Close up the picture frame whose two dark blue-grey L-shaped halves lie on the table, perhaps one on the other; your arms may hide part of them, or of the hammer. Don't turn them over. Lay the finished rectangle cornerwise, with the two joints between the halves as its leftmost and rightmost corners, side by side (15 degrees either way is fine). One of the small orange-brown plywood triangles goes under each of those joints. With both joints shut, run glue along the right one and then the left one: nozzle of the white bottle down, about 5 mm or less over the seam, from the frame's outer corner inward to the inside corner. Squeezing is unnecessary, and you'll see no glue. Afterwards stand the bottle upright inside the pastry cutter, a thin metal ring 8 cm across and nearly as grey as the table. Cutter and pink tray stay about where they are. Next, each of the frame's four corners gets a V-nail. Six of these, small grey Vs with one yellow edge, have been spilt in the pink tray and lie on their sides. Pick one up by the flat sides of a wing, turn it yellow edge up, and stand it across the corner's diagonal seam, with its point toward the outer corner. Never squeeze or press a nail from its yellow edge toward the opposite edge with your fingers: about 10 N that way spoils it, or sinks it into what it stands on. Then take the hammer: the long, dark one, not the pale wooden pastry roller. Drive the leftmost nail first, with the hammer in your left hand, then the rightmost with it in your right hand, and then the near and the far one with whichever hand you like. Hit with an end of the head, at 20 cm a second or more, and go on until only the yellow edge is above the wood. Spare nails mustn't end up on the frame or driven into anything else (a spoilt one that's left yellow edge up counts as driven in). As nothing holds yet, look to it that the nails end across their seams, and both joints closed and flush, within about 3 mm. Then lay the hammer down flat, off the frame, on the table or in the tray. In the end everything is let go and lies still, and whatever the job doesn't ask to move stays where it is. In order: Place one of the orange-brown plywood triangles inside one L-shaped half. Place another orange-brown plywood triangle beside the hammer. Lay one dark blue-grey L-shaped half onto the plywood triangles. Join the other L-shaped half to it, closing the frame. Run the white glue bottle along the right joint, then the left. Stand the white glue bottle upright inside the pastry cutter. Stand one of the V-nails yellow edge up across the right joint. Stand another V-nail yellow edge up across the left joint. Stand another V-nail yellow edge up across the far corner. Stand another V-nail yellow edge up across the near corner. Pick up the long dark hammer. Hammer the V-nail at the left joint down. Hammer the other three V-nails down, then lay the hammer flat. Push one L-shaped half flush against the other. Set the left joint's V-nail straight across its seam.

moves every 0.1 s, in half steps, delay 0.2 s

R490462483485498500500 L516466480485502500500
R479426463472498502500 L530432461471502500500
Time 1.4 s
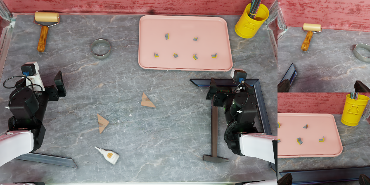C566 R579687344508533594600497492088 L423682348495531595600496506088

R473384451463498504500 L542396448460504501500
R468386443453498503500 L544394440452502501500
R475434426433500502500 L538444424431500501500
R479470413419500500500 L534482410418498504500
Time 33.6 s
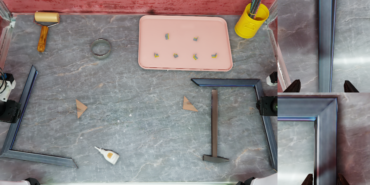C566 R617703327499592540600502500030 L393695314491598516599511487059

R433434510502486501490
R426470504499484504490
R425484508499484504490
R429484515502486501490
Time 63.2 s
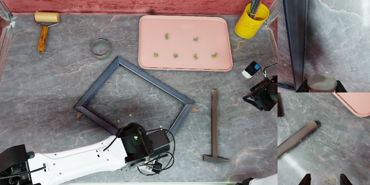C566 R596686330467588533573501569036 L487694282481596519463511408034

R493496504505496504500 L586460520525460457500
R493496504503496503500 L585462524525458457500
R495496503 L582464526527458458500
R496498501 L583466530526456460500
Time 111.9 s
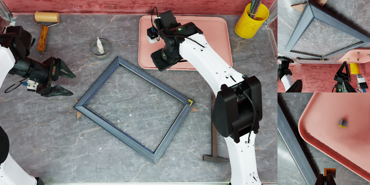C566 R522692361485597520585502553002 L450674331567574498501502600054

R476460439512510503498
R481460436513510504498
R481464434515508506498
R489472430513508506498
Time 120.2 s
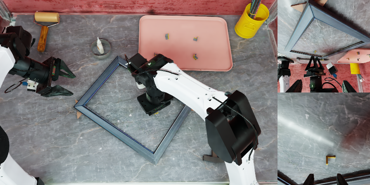C566 R516698319505599488587501550027 L450674331567574498501502600054

hold
R504512499498500499500
R507520498495500496500
R507528498495500496500
R507528498493500496500
R506518500
R506516502
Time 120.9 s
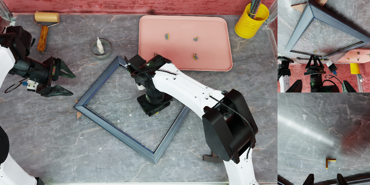C566 R517701318507599486587501550027 L450674331567574498501502600054

R504514501499500498500
R502518501497500497500
R502524499
R502516501
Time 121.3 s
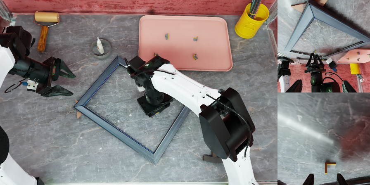C566 R517703318509598484587500550027 L450674331567574498501502600054

R501506502
hold
hold
hold
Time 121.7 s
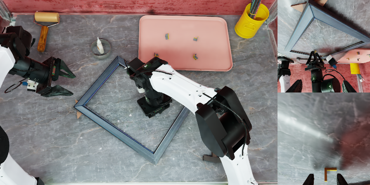C566 R517705318510598483587500550027 L450674331567574498501502600054

hold
hold
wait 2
R502502499
R505502497
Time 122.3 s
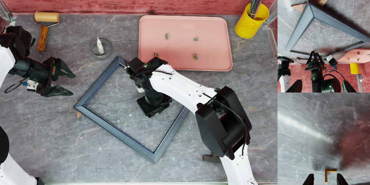C566 R517705318509598483587500550027 L450674331567574498501502600054

R505502497
R502500499
hold
hold
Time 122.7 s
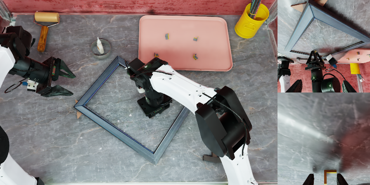C566 R518706318510598483587500550027 L450674331567574498501502600054

hold
R498496501500500500491
R498496501500500500491
R498496501500500500484
R498496501500500500486
R498496501500500500489
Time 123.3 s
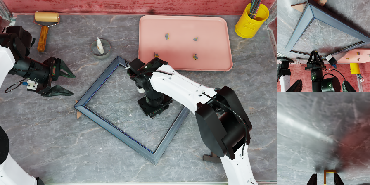C566 R518706318510598483587500550016 L450674331567574498501502600054

R500498500
hold
hold
hold
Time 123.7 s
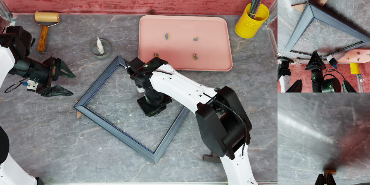C566 R517706318509598483587500550002 L450674331567574498501502600054

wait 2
R501466498 L451500498
R501430498 L401500499
R483414501507498506498 L375500500
R466412501513494512498 L383508496496504501500
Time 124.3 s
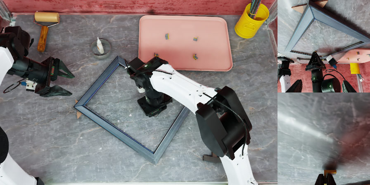C566 R517704318510598482587500550002 L447673331567574499500501600054

R438432499526490524498 L421512484492512500500
R410448503538486536498 L447510481492514500500
R385462509548482545498 L474506482492512500500
R372472518552482550498 L490506485494508500500
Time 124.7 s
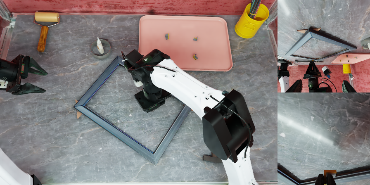C566 R513695319505599489585502552002 L427673333567575503497499600054

R367476529555484553498 L497506489492506498500
R361472535557486556498 L498508491494504498500
R356464538558488560498 L498508493494502498500
R352454543561488563498 L497508495494502500500
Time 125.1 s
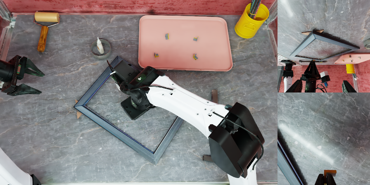C566 R498694317487599507578506563002 L425673332567575500501499600054

R352448545563488564498 L497508495494500500500
R350440545564486566498 L499506498
R348432544564486566498
R349430540564484566498
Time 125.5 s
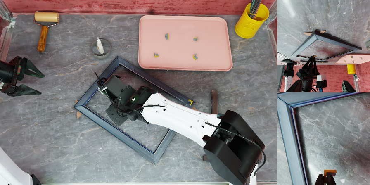C566 R481697319465590526570507571002 L425674331567575498501501600054

R354436539564484566498
R360454533563484564498
R387476526552488552498
R407482521543490546498
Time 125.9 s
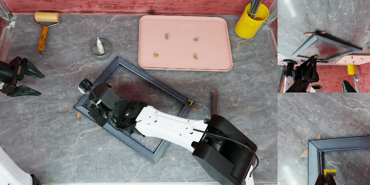C566 R461692323441568542562505579002 L425674331567575498501502600054

R439482518531496536498
R459486513525498528498
R473486509519500522498
R480490505513500518498
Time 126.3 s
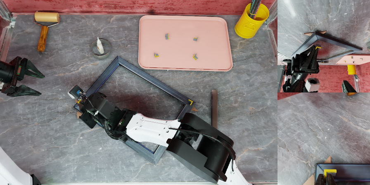C566 R450697325430553548557501582002 L425674331567575498501502600054

R484490499510500515498
R486488498509500513498
R488486499509500513498
R488486499509500513498
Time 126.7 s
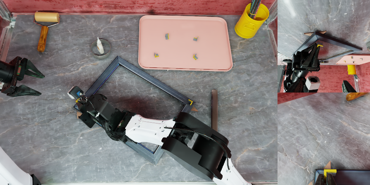C566 R449698326428549549557500582002 L425674331567575498501502600054

R488488497507500510498
R490488497507500510498
R490488497506500508498
R492486500506500508498
